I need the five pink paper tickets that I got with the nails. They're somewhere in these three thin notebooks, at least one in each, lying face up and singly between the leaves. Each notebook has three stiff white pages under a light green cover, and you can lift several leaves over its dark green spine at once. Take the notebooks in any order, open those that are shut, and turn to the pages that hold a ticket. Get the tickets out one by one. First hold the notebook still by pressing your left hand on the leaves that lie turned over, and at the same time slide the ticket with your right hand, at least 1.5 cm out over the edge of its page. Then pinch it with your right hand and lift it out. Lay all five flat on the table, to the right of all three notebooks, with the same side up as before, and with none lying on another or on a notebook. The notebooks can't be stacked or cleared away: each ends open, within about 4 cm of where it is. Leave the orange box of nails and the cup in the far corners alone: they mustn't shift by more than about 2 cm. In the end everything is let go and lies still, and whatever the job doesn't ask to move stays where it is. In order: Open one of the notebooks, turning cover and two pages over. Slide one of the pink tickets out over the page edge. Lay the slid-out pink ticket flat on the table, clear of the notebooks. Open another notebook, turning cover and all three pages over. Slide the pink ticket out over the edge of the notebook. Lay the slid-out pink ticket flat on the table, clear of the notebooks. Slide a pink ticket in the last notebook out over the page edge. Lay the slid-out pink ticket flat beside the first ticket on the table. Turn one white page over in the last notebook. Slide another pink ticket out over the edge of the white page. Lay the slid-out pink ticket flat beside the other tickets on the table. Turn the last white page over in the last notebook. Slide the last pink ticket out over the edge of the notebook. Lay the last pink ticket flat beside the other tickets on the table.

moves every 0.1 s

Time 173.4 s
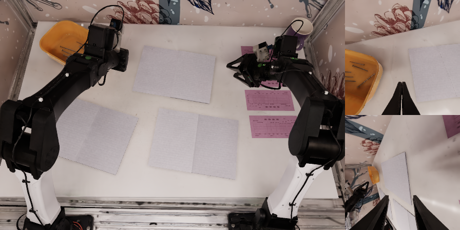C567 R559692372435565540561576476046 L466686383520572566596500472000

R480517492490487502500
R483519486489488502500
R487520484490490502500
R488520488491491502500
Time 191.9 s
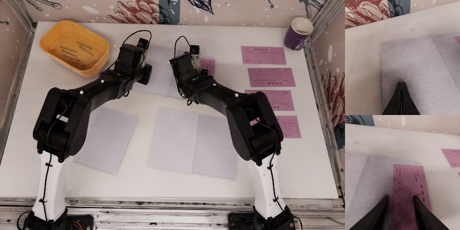C567 R532709379524568569597484482046 L484710387528570566592500461000

R514511494497498501500 L498507496497500501500
R518511493496498500500 L498508496497500501500
R523511492495499499500 L498508496497500501500
R522507492494500498500 L499508496497500501500
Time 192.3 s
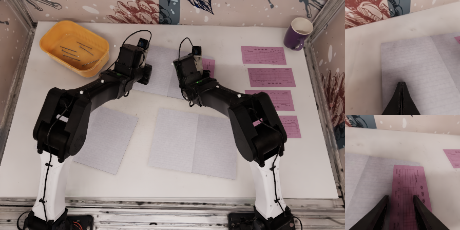C567 R533709379520568571598488484046 L484710387528569566592500461000

R520504492494500497500 L499508496497500501500
R516502492494500497500 L499508496497500501500
R514501492494500497500 L498508496497500501500
R512496492495500497500 L498508496497500501500
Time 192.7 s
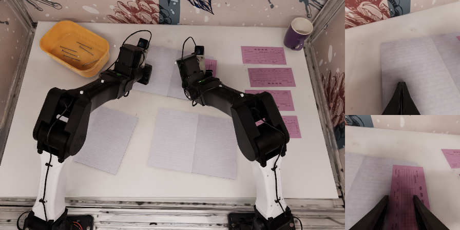C567 R535709379520568570598487484046 L484710387528569566592500461000

R510492492495500497500 L498508496497500501500
R507483493495500498500 L499508495497500501500
R504475495496500498500 L499508496497500501500
R502475497 L498508496497500501500
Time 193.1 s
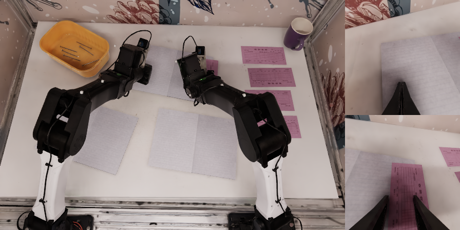C567 R536708377522572566597483485046 L484710387528569566592500461000

R501476500 L498507496497500501500
R500478502 L498508496497500501500
R499479504503500502500 L499508495497500501500
R498478505504500502500 L498507496497500501500
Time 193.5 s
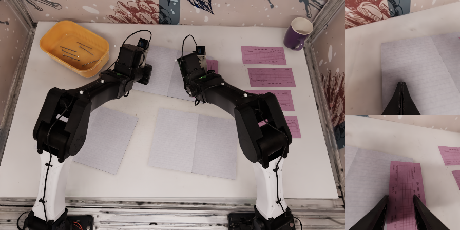C567 R537707376523573564597482486046 L484710387528569566592500461000

R498479506505500502500 L499508496497500501500
R498485505504500502500 L499508495497500501500
R499494503 L498508496497500501500
L498508496497500501500
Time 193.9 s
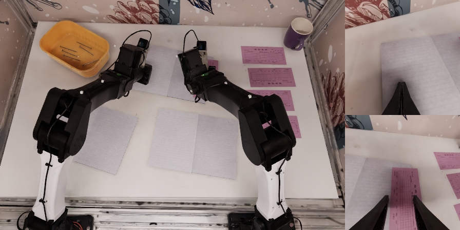C567 R536702377522571567598484485046 L484710387528569566592500461000

R500503501 L498508496497500501500
R500503501 L498508496497500501500
R500503501 L499508496497500501500
R500503501 L499508496497500501500
R500503500 L498508496497500501500
R501503500 L498508496497500501500
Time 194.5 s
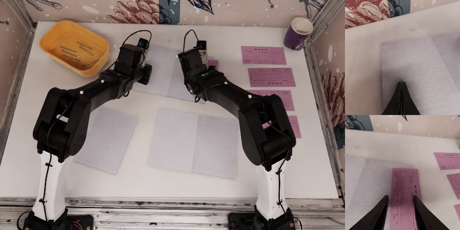C567 R536702378522570568598484485046 L484710387528569566592500461000

R501503500 L499508496497500501500
R501504499 L499508496497500501500
R500504499 L499507496497500501500
R500504499 L499508496497500501500
R500504498 L498508496497500501500
R505504498496498506500 L499508496497500501500
R510503497492497513500 L499508495497500501500
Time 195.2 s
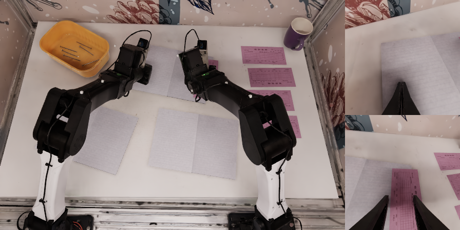C567 R537702378520571567598486485046 L484710387528569566592500461000

R513502496490495519462 L498507496497500501500
R513500493488494523462 L498508496497500501500
R508495490488492525481 L499508496497500501500
R503493488488491526500 L499508495497500501500
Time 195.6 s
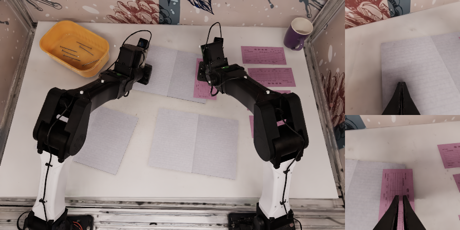C567 R545703380507579561599501487007 L484710387528569566592500461000

R500494486487490526500 L498508496497500501500
R500495486487490527500 L498507496497500501500
R499493487487490527500 L499508496497500501500
R499488490489490527500 L498508496497500501500
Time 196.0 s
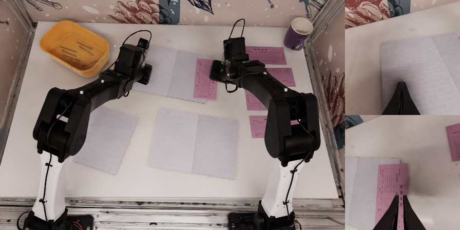C567 R551704378483585550596525489007 L484710387528569566592500461000

R498486491489489528500 L498508496497500501500
R498490490489489528500 L498508496497500501500
R498497487487488528500 L499507496497500501500
R498505485485488527500 L498507496497500501500
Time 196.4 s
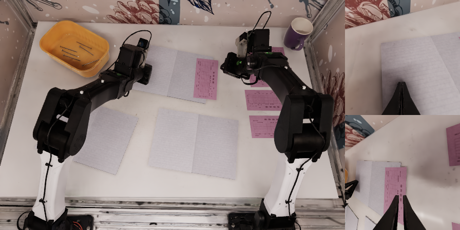C567 R556699379461580545588547492007 L484710387528569566592500461000

R497511483483488528500 L498508496497500501500
R496511482483488528500 L499507496497500501500
R494511482484488529500 L499508496497500501500
R491512482485489529500 L498508496497500501500
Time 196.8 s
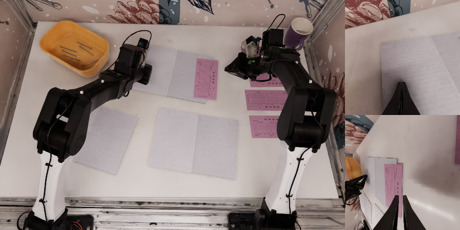C567 R560703379441574532576564492007 L484710387528569566592500461000

R488513481485489530500 L498507496497500501500
R486513482485490529500 L499508496497500501500
R486507484488492524500 L499508495497500501500
R484503485491494517500 L499508495497500501500
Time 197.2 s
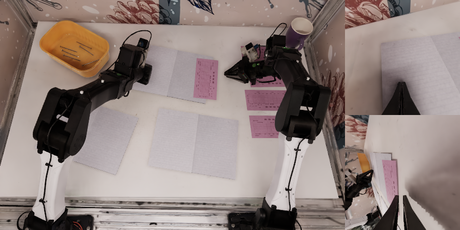C567 R559708377426564521563577489007 L484710387528569566592500461000

R484500486493496512500 L498508496497500501500
R484500490496497510500 L498508496497500501500
R485503492496497508500 L499508496497500501500
R485507492496498507500 L498507496497500501500
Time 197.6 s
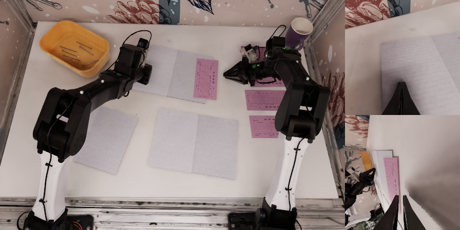C567 R559708376423561520560579489007 L484710387528569566592500461000

R485509492496498507500 L498508496497500501500
R485509491495498507500 L499508496497500501500
R485508490494498507500 L498508495497500501500
R486507489494498507500 L498508496497500501500
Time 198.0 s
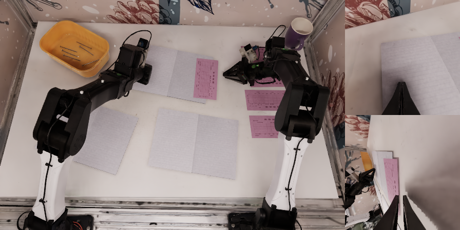C567 R558708377423561521560579491007 L484710387528569566592500461000

R486507489494498507500 L498508495497500501500
R486507489493498507500 L498508496497500501500
R486507489493498507500 L499508495497500501500
R488506489493498506500 L498508496497500501500
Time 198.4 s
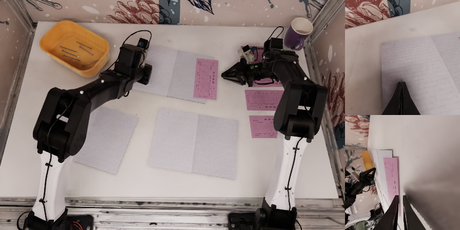C567 R556710376421559519558581490007 L484710387528569566592500461000

R492503492495499504500 L498508496497500501500
R496500494497500503500 L498508496497500501500
R500499497 L498508496497500501500
L498507495497500501500
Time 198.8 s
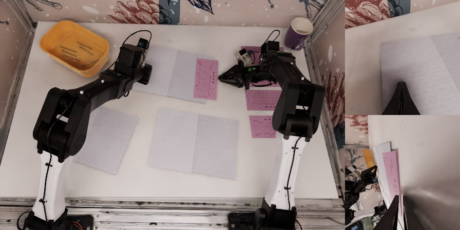C567 R554710374418556516554583488007 L484710387528569566592500461000

R503499501 L498508495497500501500
R503499501 L499507496497500501500
R503499501 L498508495497500501500
R503499501 L498508496497500501500
R503499501 L498508496497500501500
R502499501 L498508495497500501500
R502499501 L498508495497500501500
L498508496497500501500
R498507500 L498508495497500501500
R493515499 L498508495497500501500
R492514499 L498507496497500501500
R492513500 L498508496497500501500
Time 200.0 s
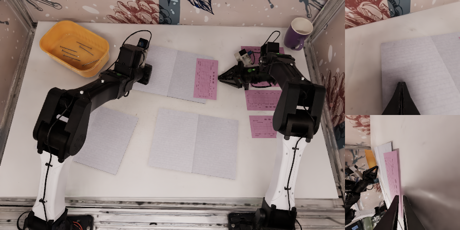C567 R553710374417554517552584488007 L484710387528569566592500461000

R491513500499500497500 L498508495497500501500
R490513499498499496500 L498508495497500501500
R490513498498499496500 L498508495497500501500
R491513498498499496500 L498508495497500501500
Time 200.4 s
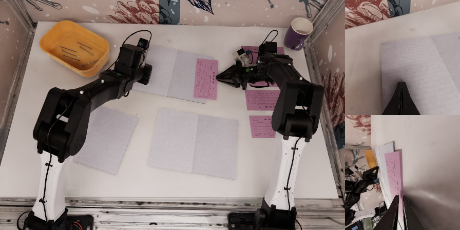C567 R552710375417553518552585489007 L484710387528569566592500461000

R492513498498499496500 L498508496497500501500
R492513497497500496500 L498508495497500501500
R493513497497500497493 L498508495497500501500
R493513496497500497493 L498508495497500501500
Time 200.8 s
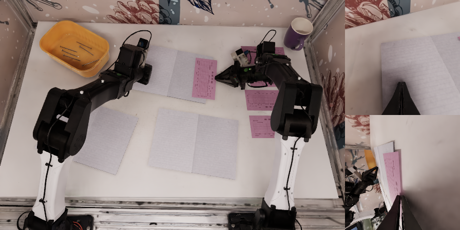C567 R551711375418554518553584488001 L484710387528569566592500461000

R494508497498499497500 L498508496497500501500
R494504497498499497500 L498508496497500501500
R494495497498499497500 L498503495497500501500
R494486497498499497500 L498498495497500501500
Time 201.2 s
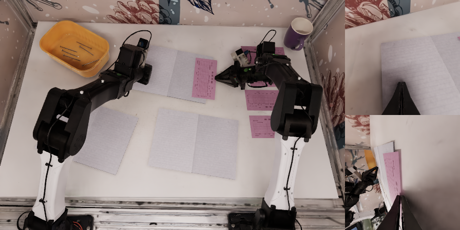C567 R551711375418555518553584488001 L484710387528569566592500461000

R495476498498499497500 L499490496497500501500
R496468498 L499483496
R499460500 L499476496
R502452501 L499470497
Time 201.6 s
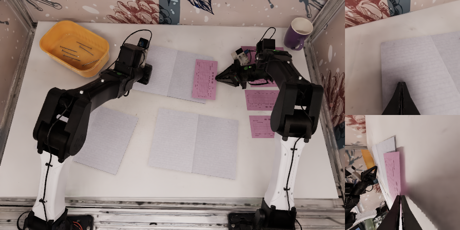C567 R551708373420558514556581483001 L484710386528571565592500461000

R501458503504499501500 L499470497
R500467503505499501500 L499471498
R499477503505498501500 L499470500
R499482503505498501500 L499470500
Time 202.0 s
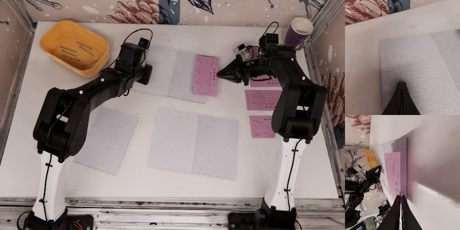C567 R551702373420559514556581483001 L484710386527573563592500461000

R499483505506499501500 L499470501
R499484506506499501500 L499470501
R499484506506499501500 L500471503503500498500
R499485505505499501500 L502472507505500498500
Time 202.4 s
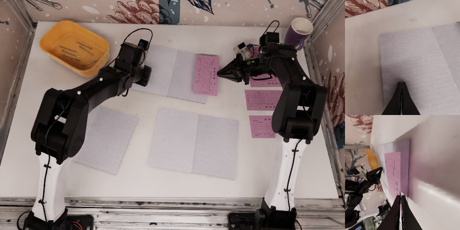C567 R551700374420558515557581485001 L483710382525577559592500461000

R499489503504499501500 L503472511507500497500
R498494501 L504473514509500496500
R498499500 L505473515510500496500
R499501499 L505475515509500496500
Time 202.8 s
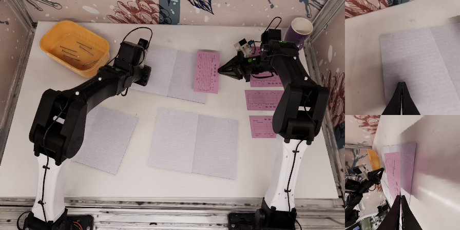C567 R551698374420558516557582488001 L483708382526577559592500461000

R499502499 L504480514508500497500
R499502499 L503487511506500498500
R499502499 L501495506504500499500
R500503499
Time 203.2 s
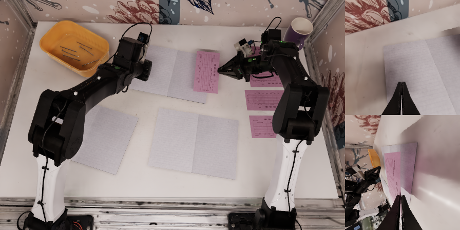C567 R550697374420557516556582488001 L485703385528572564592500460000

R500503499 L499502500
R500503499 L499504498
R500503499 L499505497
R500503499 L499505497
R500503499 L498505497
R500503499 L498505497
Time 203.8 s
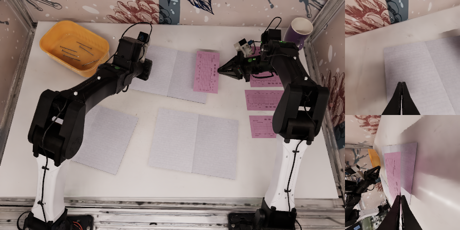C567 R550697374420557516556582488001 L485702386528571564592500460000

R500503499 L498505497
R500503499 L499503498
R500503499
R500503499
R500502499
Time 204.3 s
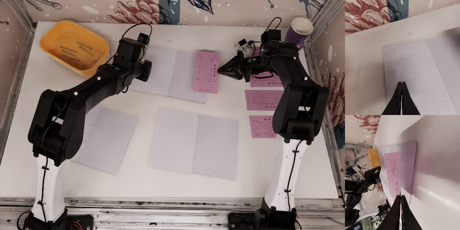C567 R550697374420557516556582488001 L485703385528572564592500460000

hold
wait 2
R502502487 L498488495499500500540
R503502474 L496474491499500500540
R504500463 L495467489499500500540
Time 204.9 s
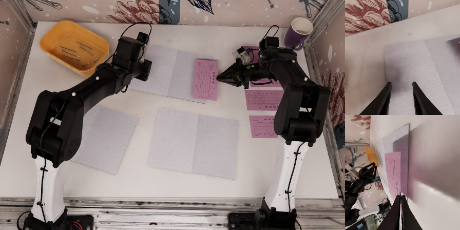C567 R550702367419558512555581482001 L484699384528572564592500460042

R507490465505500500500 L495465489500500500540
R510485470509500499500 L495472488499500500540
R510486469510500499500 L495481487497500501521
R508491467508500499500 L494485485496500502505
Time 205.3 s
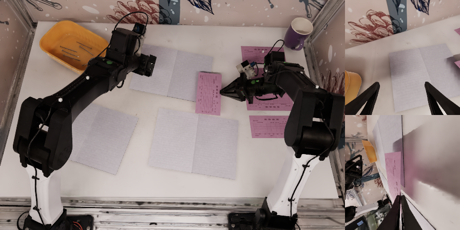C567 R552701352419558513555581482001 L483687382529569566592500460085

R507494466507499499500 L494485485495500502500
R507495467506505499500 L495490489496500501500
R508495466505510498500 L497496493497500501500
R508495466504514497500 L499501497
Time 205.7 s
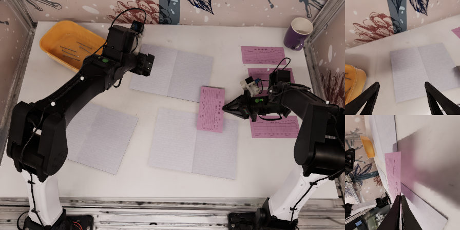C567 R553701337420558516554581479001 L482683379528571565592500460085

R510494471503517496500 L500504498
R513496475503519495500 L500503499
R515499475501520494500 L500502499
R518500475500520494500
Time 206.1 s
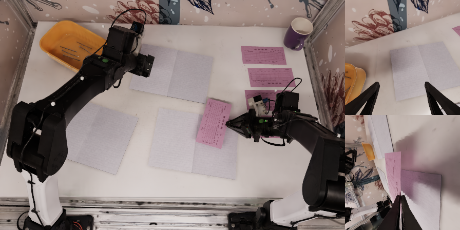C567 R554700323425559529552580470001 L482684379528572564592500460085

R521501475500520494500
R523501474499520494500
R526502473498522494500 L501499502
R529502473497523494500 L501499502
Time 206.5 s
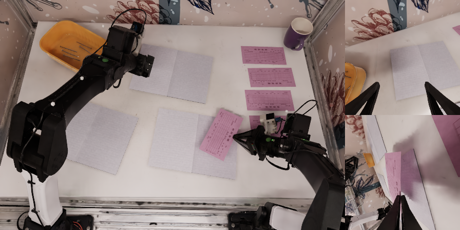C567 R560700311434562542547578459001 L482683378528572564592500460085

R526503480497519494500 L501500502
R529504479495520495500 L501502501
R533505476493522495500 L501502500
R526506480493518496500 L500503500
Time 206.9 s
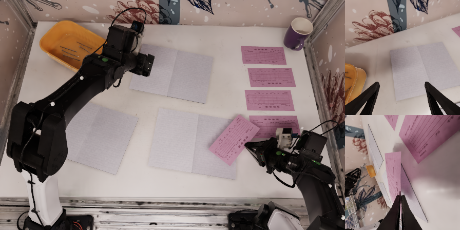C567 R569699305447564555540576449001 L482683379528572564592500460085

R526505481492518496500 L500503500
R528506482491519497500 L500503500
R537506480491525497500 L500503500
R540506480491526496500 L500503500
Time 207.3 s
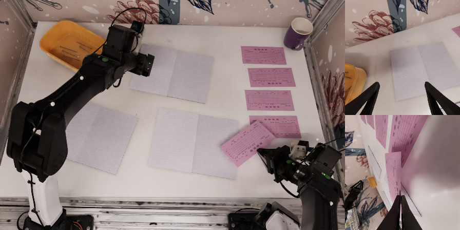C567 R578699300462568563530573439001 L482683379528572564592500460085

R537506481490526496500 L500503500
R534507482490525497500 L500503500
R533507482490526497500 L500503500
R535507483490527497500 L500503500
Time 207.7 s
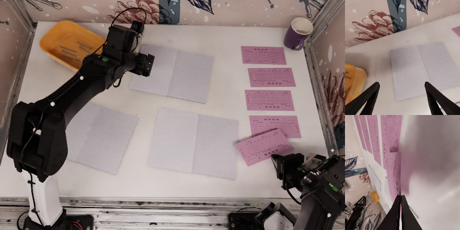C567 R589699296481572566515569429001 L482683379528572564592500460085

R534508484491528497500 L500503500
R531508485491527497500 L500503500
R524507489493521497500 L500503500
R520510492494517497500 L500503500
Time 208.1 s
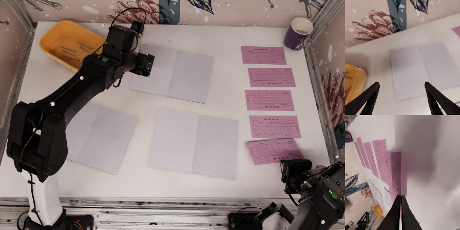C567 R595701292495577564500564423001 L482683379528572564592500460085

R517513495495514497500 L500503500
R515512496496512496500 L500502500
R514509498498509495500
R513506501499506495500
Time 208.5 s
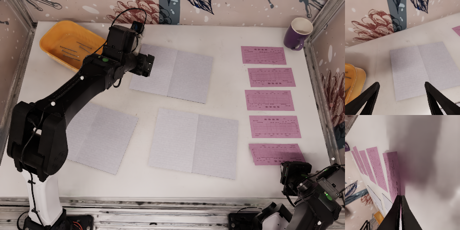C567 R596704291501578562492562422001 L482683379528572564592500460085

R511508501499504496500
R510507500498503496500
R509505499498503496500
R507505498497503497500
